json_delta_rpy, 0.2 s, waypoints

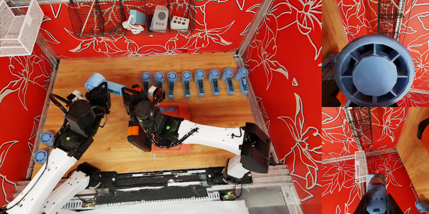R 270 129 304, 81 57 -12, -17 3 -98, 27. L 300 208 301, 97 -16 -16, 16 -2 99, 30. Camera -103 5 888, 47 -1 -88, -3 -100 0

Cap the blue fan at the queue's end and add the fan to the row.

{"right": {"position": {"x": 5.0, "y": 15.9, "z": 1.4}, "rotation": {"roll": 1.5, "pitch": -0.5, "yaw": 3.5}, "grip": 0.21}, "left": {"position": {"x": -7.1, "y": -25.7, "z": 2.1}, "rotation": {"roll": -0.9, "pitch": -0.1, "yaw": -7.7}, "grip": 0.00}}
